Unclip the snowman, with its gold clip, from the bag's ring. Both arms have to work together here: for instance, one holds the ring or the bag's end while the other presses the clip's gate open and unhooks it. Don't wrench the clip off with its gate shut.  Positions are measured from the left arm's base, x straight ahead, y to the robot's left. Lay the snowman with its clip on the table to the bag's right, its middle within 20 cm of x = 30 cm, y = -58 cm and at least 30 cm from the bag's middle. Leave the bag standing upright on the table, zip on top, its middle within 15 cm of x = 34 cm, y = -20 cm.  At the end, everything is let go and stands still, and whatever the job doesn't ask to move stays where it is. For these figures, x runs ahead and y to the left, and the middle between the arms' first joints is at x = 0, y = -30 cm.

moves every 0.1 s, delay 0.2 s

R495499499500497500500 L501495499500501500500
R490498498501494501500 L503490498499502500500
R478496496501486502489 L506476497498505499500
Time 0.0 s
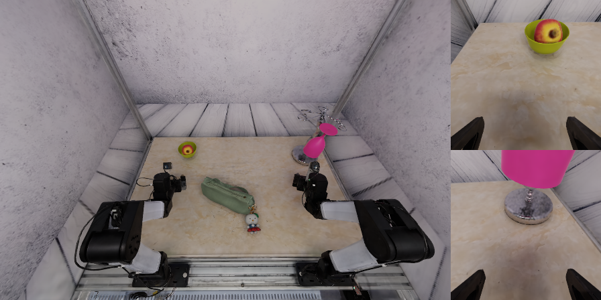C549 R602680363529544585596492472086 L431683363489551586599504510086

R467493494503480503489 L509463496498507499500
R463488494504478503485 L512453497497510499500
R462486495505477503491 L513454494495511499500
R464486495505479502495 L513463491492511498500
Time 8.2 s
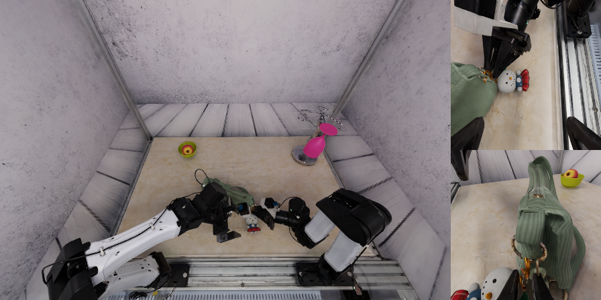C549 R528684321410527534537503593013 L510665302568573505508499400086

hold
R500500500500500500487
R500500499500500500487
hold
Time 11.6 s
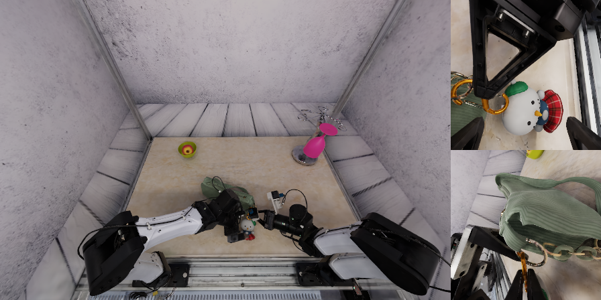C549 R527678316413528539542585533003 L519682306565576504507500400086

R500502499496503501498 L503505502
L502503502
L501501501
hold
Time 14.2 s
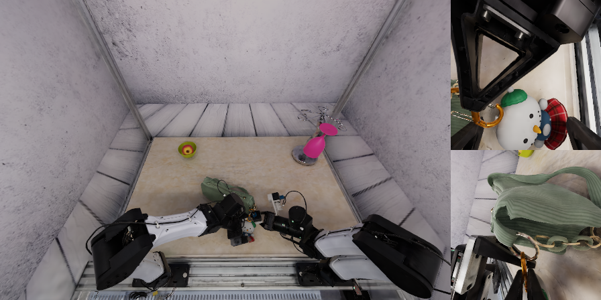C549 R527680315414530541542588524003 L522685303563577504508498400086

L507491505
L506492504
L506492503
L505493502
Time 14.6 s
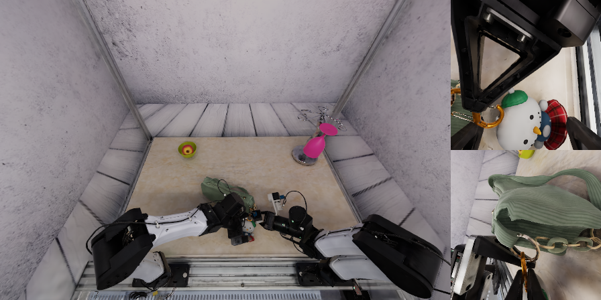C549 R527679315414530541542587524003 L522685304563577504509498400086

L505493502
L505494502501501497500
L505494502501501497500
L505494502501501497500
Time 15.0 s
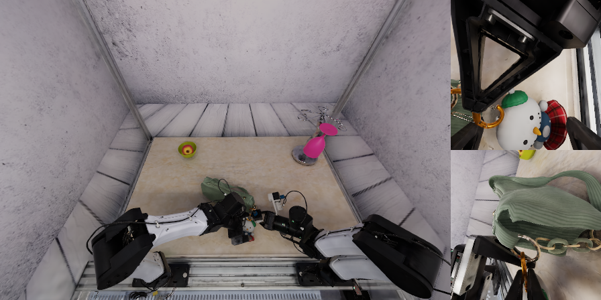C549 R527679315414529542542587525003 L523685304563578505509498400086

L505494502501501497500
R500502499 L505494501
R500502499 L504495501
R500502498 L504495501
R500502498 L504495501
R500502498 L504495500
R500503498 L504496500
R500503498 L504496500
R499502498 L504496501
R500503498 L504496501
R500503498 L503496501
R500503499 L503496501
R499503498 L502496502
R499503498 L501496503
R499503497 L501496503
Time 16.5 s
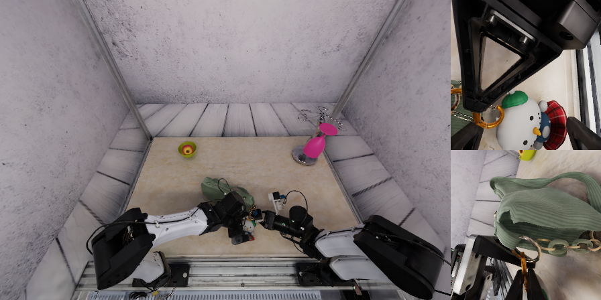C549 R527679315414529542542587525003 L523684304563577504509498400086

R499504497 L500496504
R499504497 L502497504
R499504497 L503496503
R499504497 L505496503
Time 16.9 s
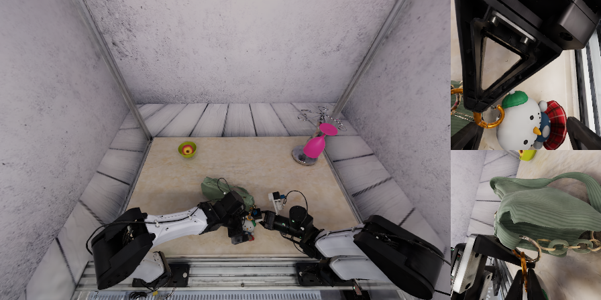C549 R527679315414529542542587525003 L523684304564577503509497400086

R499504497 L505496503
R499504497 L505496503
R499504497 L505496503
R499504497 L505496503
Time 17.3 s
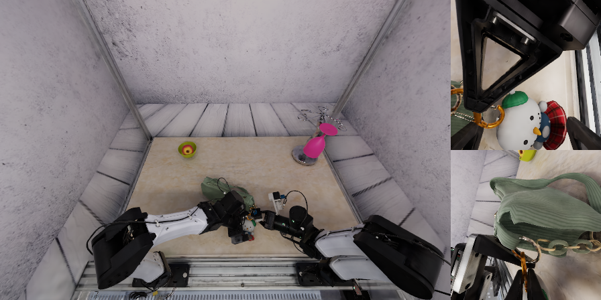C549 R527679316414529542542587525003 L523684305564577503509497400086

R499504496 L505496503
R499503496 L505496503
R499503497 L504496503
R499503496 L504495503
R499503496 L504495503
R499503496 L503496503
R499503496 L502496504
R499503496 L500496506
R499503496 L499496507
R499503496 L498497507
R499503496 L497497507
R499504496 L497497506
R499504496 L497499504
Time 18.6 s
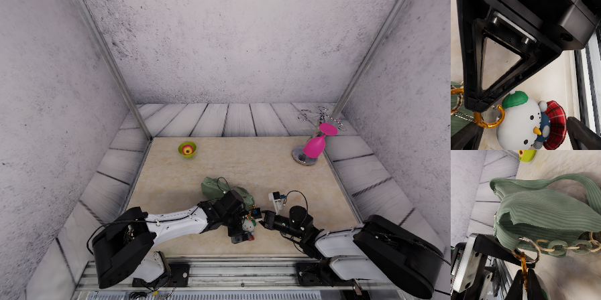C549 R527679316414529543542587525003 L523684305565576503508497400086

R499503498 L495503500
R500502499 L493505498499499504500
R500502499 L493505498500499504500
R500502499 L493506498499499504500
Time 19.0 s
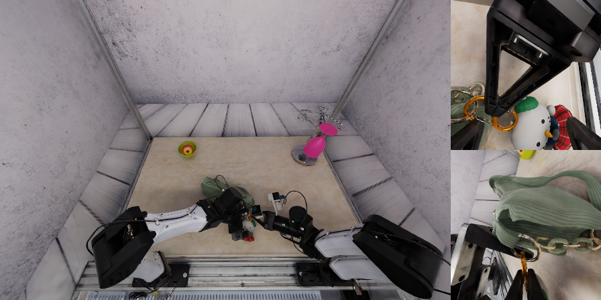C549 R527679315414529542542587525003 L524682307567574504508499400086

R500502499 L493505499499499504500
L493505499500499504500
L494504499500499503500
L495504499500498503500
L495504499500498503500
L495504499499498503500
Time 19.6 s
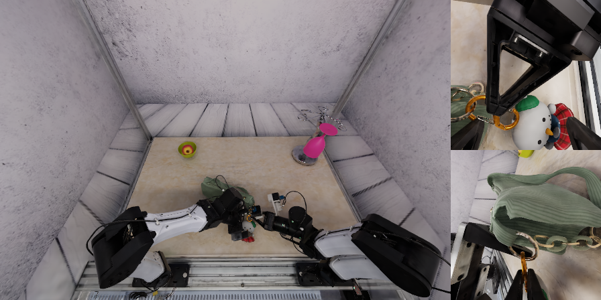C549 R527680315414530541542587524003 L523682307566575504507499400086

L495504499
L496505498
L496505498
R500498501 L496505498
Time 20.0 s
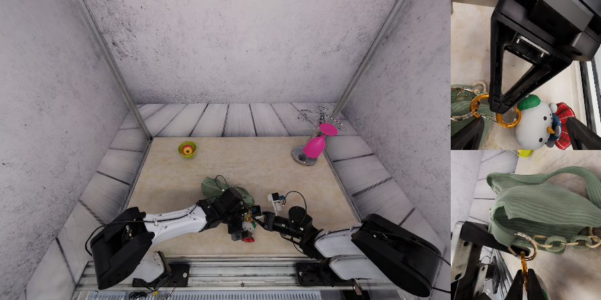C549 R527680314414531541542587524003 L523682307566575505508500400086

R500498501 L496505498
R500497501 L496505499
R500497501 L497504499
R500497502 L497504499
R500497502 L497504499
R500497502 L497504499
R500497502 L497504499
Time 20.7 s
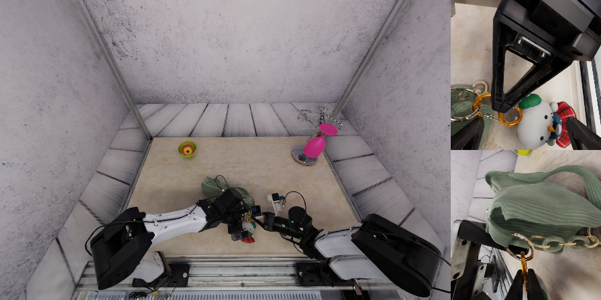C549 R527681314414531540543587524003 L523682307566575505508500400086

R500497502 L497504499
R500497502 L498504499
R500497502 L498503499
R500497502 L499503499
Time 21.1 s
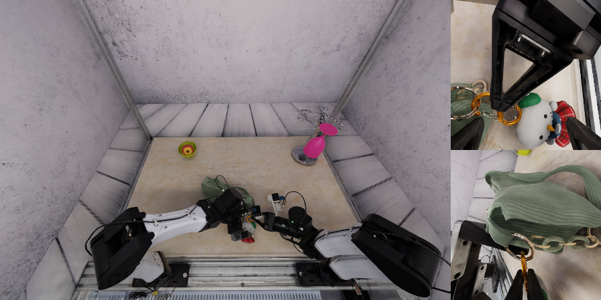C549 R527681314414531540543587524003 L523682307565576505508499400086

R500497502 L499503499
R500497502 L500503498
R500498501 L501504497
R500498501 L502504495
L503505495
L503505495
R500501500 L503505496
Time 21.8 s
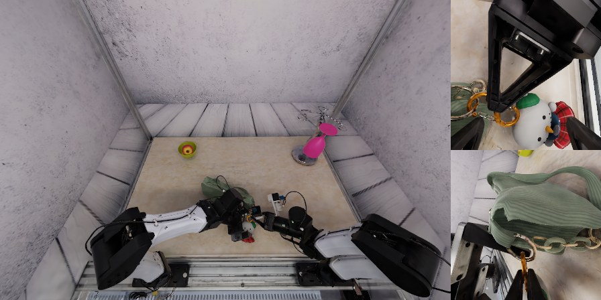C549 R527680314414530540542588524003 L523682307565576505509499400086

L503506496
L503505496
L502505496
L502505497
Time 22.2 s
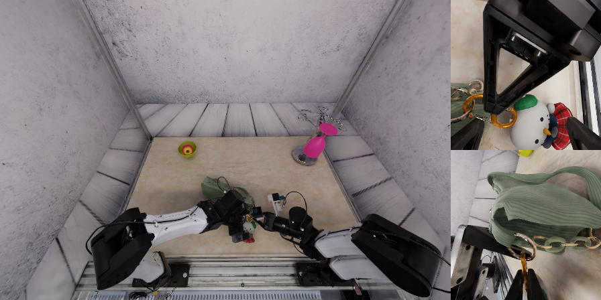C549 R527680314414530541542588524003 L523683306564576506510499400086

L502505497
L502505496
L502504496
L502503497
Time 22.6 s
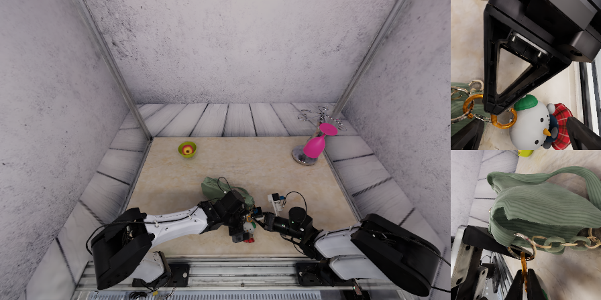C549 R527680314414530541542588524003 L523683306564577506510499401086

L501502497
L501501497
L501500497
L501500497
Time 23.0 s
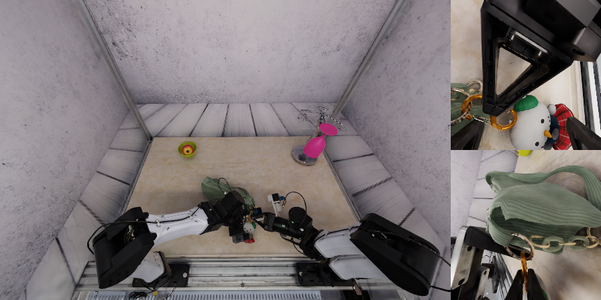C549 R527681314414531541542587524003 L524684306564576506510500401086

L501500497
L500500498
L500500498
L500500498
L500500498
L500500498
L500500498
L500500498
L500500498
L500500498
L500500498
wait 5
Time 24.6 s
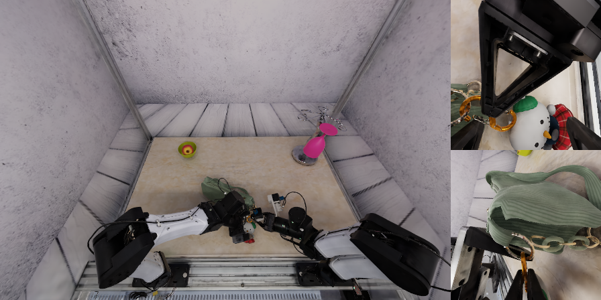C549 R527681314414531540542587524003 L524684306565576506510499400086

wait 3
L500501499
L499501498
L499502498
L499502497
L499502497
L499501497
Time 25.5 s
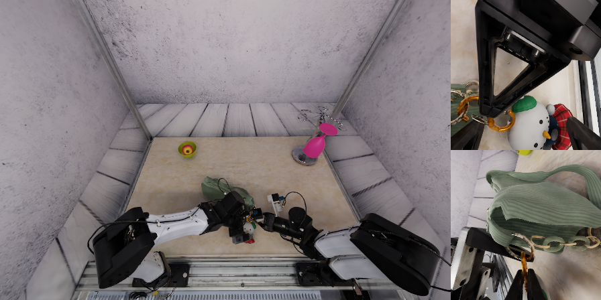C549 R527681314414531540542588524003 L524684305565576505509499400086

L499500498
hold
hold
L501498500
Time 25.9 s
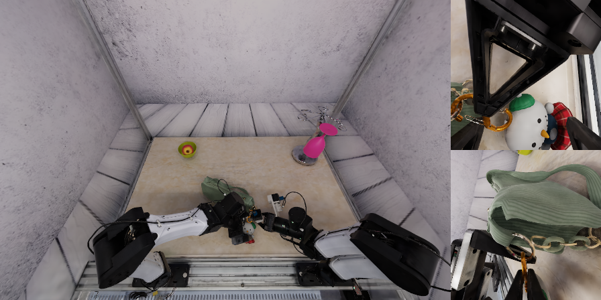C549 R527680314413530540542588524003 L523685304564576504509498400086

L501498500
L501498500
L501498500
L501498501
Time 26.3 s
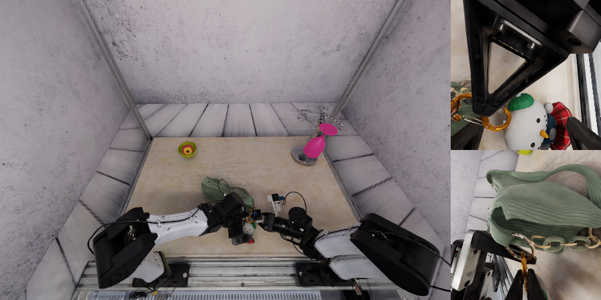C549 R527680314413530540542588524003 L523685304564577504509498400086

L501497501
L501497501
L501497501
L502497501
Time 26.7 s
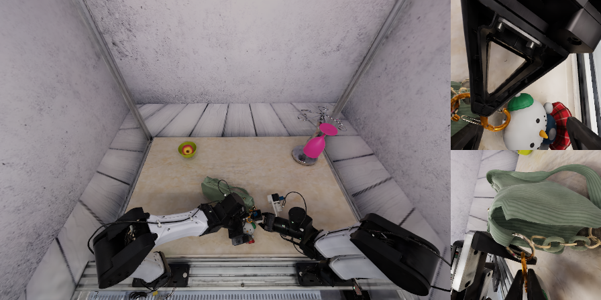C549 R527680314413530540542588524003 L523685304564577505509498400086

L503497501
L505496501
L507496501
R500501501 L509495500
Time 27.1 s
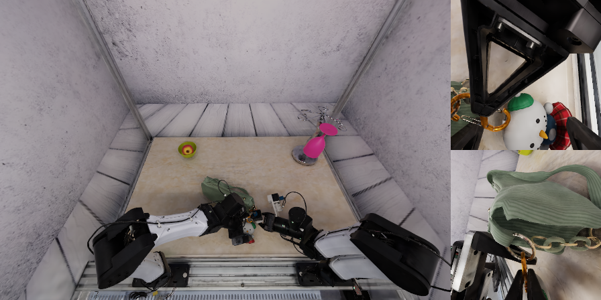C549 R527680314413530540542588524003 L523685304564577505510499400086

L511494499
L513494497
R500501502 L514494496500502498500
R501501502 L515493495500503497500
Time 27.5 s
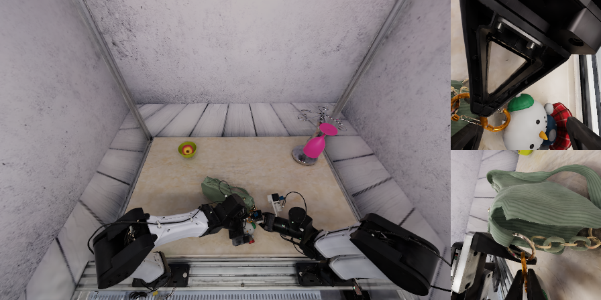C549 R527680314413530540542588524003 L523685304563578507511499401086

R501501502 L517493494500503497500
R500500501 L518492493499504496500
R500500502 L519492492499504496500
L519491492499505495500
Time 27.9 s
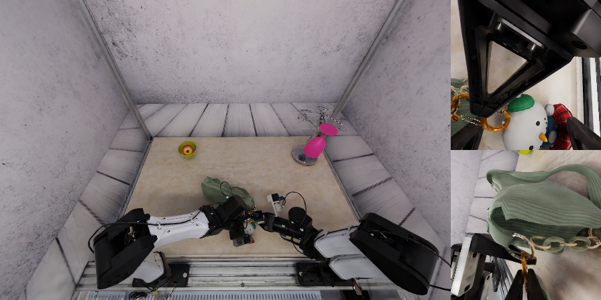C549 R527681314413530540542588524003 L523686304561579509514501401086

L518492492499506495500
L518491492498506495500
L518491492498507494500
L518491492498507494500
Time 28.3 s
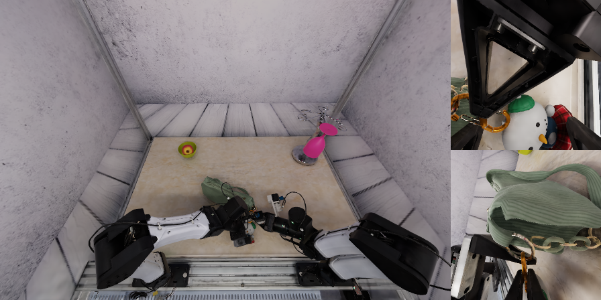C549 R527681314413530540542588524003 L523686304560579510515501401086

L518491492498507494500
L518491492498507494500
L518491492498507494500
L520491492498507494500
L521491492498507494500
L523491492498507494500
L525491492499507494500
L526490492499507494500
R499498501 L526490492499507494500
R498498501 L525489492499507493500
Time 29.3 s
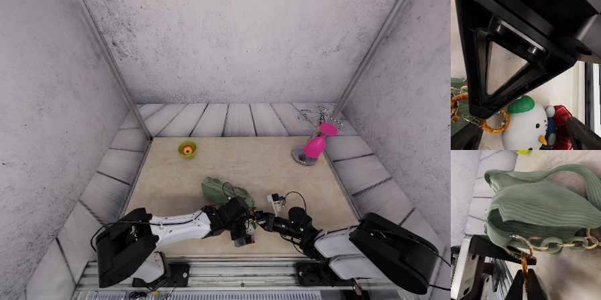C549 R527681314414531540542588523003 L524686304559580510516501401086

R498497501 L524488492499507492500
R498497501 L524488492499508492500
R498497501 L524488492499508492500
R498497500 L523488492499508492500
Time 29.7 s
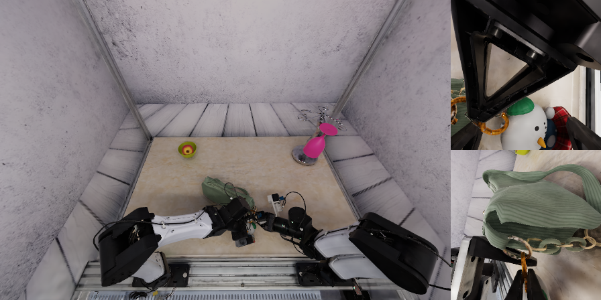C549 R527681314414532540543587523003 L525687304558580511516501401086

R498497501 L523488492499508492500
R498496501 L523487492499508492500
R498496501 L523487492499508492500
R498496502 L524487493499508492500
R499496503 L524486494499508492500
R499495504 L524486495499508492500
R499494505 L524485496499508492500
R499493506 L524485497499508492500
R498493507 L524484498499508492500
R498492508 L524484498499508491500
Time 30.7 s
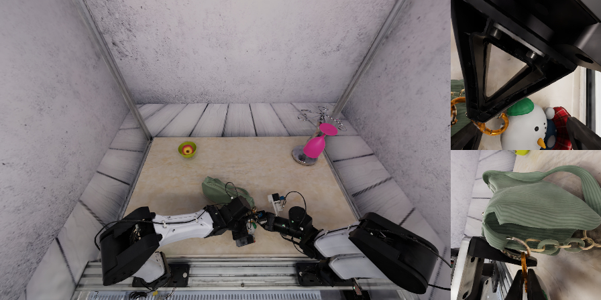C549 R528681314414532540543588522003 L525687304558581510516501401086

R498492508503499501498 L524484498499508491500
R498492506503499501498 L524484497500508491500
R498493505503499501498 L524484496500509491500
R498493504503499501498 L523485495500509491500
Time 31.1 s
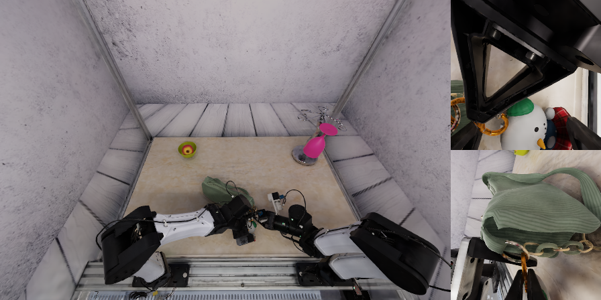C549 R528681315414532540543588522003 L525687305558581511517501401086

R498493504503499501498 L523485495500509491500
R498493504503499501498 L523485495500509491500
R498493504503499501498 L523485495499509491500
R498493504503499501498 L523485495499509491500
R498493504503499501498 L523485495499509491500
R498492504503499501498 L523484495500509491500
R498491505 L523483495500509491500
R498490505 L523482495499509491500
R497489505 L523481496499509491500
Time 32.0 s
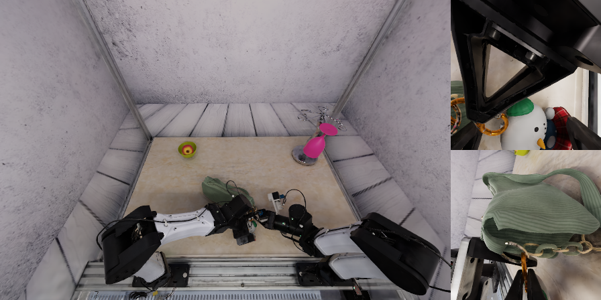C549 R528681315414532539543588522003 L525686306557581511517501401086

R497489505503499501498 L523481496500509491500
R497489505503499501498 L523481495500509491500
R497488505503499501498 L523480495500509490500
R497488505503499502498 L523480496500509490500
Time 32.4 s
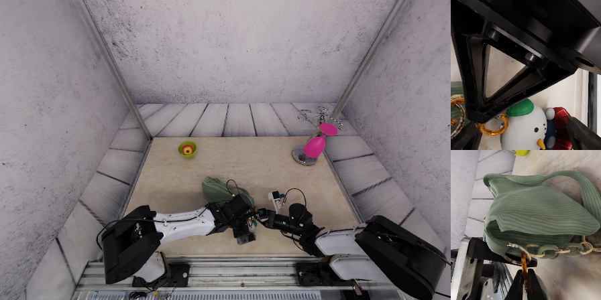C549 R528680316414532539543588522003 L526686306557581510517501401086

R497488505503499502498 L522481495500509490500
R497489504504499502498 L522481495499509491500
R497489504504499502498 L522481495499509491500
R497489504504499502498 L522481495499509491500
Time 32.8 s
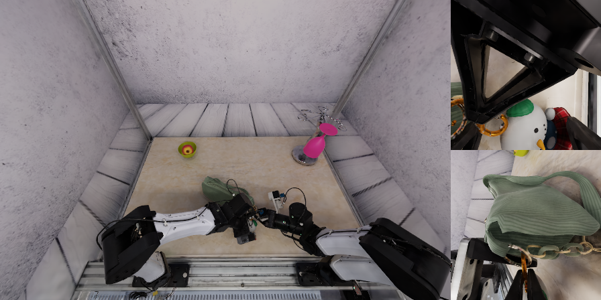C549 R528680316414533539544588521003 L526685306557581511517501401086

R497490504504499502498 L522482495500509490500
R497490504503499502498 L522483495500509490500
R497491504503499502498 L522483495500509490500
R497491504503499502498 L522483495500509490500
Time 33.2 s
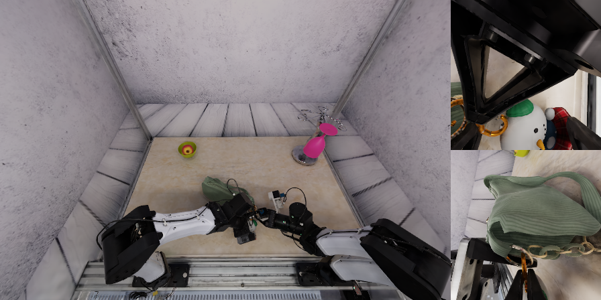C549 R528680316414533540543588521003 L526685306557582510517501401086

R498490504504499502498 L523483494500509490500
R499490503504499502498 L524483494500509490500
R500490502504499502498 L526483493500509490500
R502490502503499502498 L527483493500508490500
R503491501503499502498 L528483492499508490500
R504492500503498502498 L529484491499508491500
R503494499503498501498 L529486490499508491500
R503495497503498501498 L528487489499509492500
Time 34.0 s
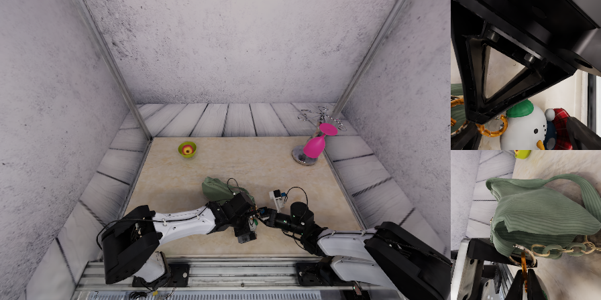C549 R529678317414532540543588521003 L527684307558581511517501401086

R502496497503498501498 L527488488499509492500
R501496497503498501498 L526488488499509492500
R500496497503498501498 L525488488499509492500
R500496497503498501498 L525488488499509492500
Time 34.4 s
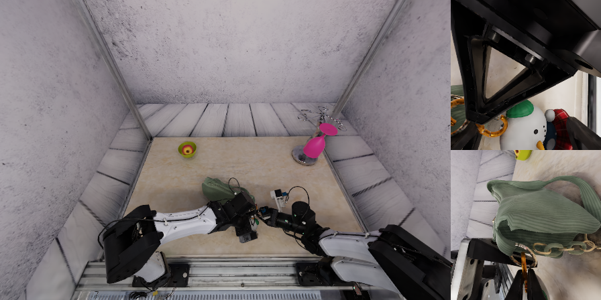C549 R530678317414532540543588522003 L528683307558581512517502402086

R500496497503498501498 L525488488499509492500
R500496497503498501498 L525488488498509492500
R500496497502498501498 L525488488498509492500
R500496497502498501498 L525488488498509491500
R500496497503498501498 L524488488498509491500
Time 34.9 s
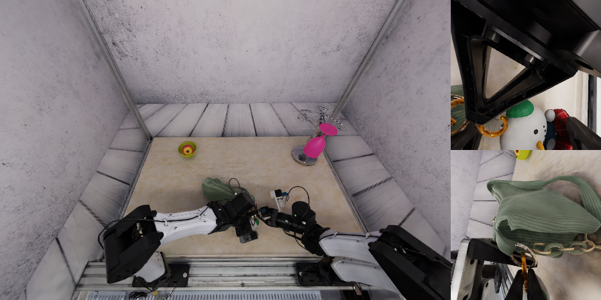C549 R530678317414532540543588522003 L528683307558581512518502402086

R500496497503498502498 L524488488499509491500
R500496498503498502498 L524488488499509491500
R500497497503498502498 L522489490499509492500
R500497498503498501498 L519490491499509491500
R501497498503498501498 L516491492498509492500
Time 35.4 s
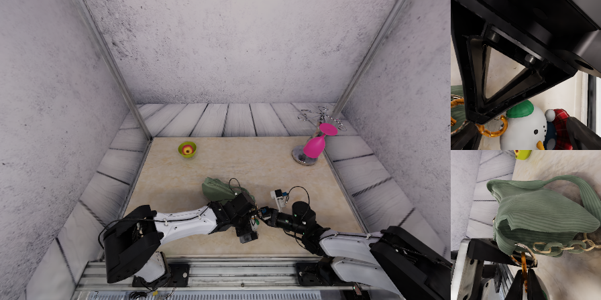C549 R530678317414532540543588521003 L528683307558581512518502402086

R501497498503498501498 L512492493499509492500
R503498497503498501498 L509493494499510492500
R504498497503498501498 L506494495498509492500
R505499496502498501498 L503495496498509493500
R506499496502498501498 L500496496498507494500
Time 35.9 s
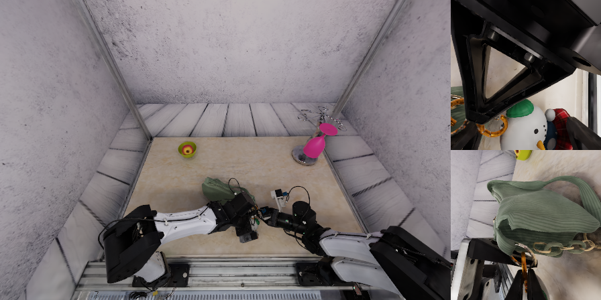C549 R531678317414532540543588522003 L528683307559580511516502401086

R506501496 L498498496498506495500
R507503495 L496501496497505497500
R509505494 L493503497497504499500
R510506494 L492504497497504500500
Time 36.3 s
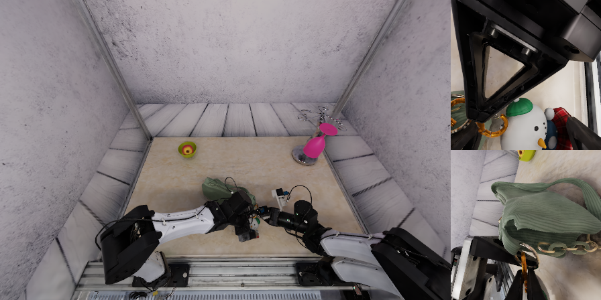C549 R531676317413530540541588524003 L529682307564576510512502401086

R511507494 L490506497497503501500
R509508494 L491507497496502502500
R507511492 L493506498497502502500
R505512492497499498498 L492506499497501502500
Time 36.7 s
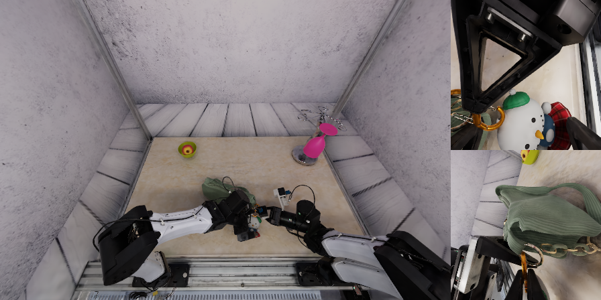C549 R533675318413528541540588526003 L528681307566575508510502400086

R505512492497499498498 L492506500497500502500
R505512492497499498498 L492506500497500502500
R505512492497499498498 L493507500498500503500
R505511493497500498498 L494506501499499503500
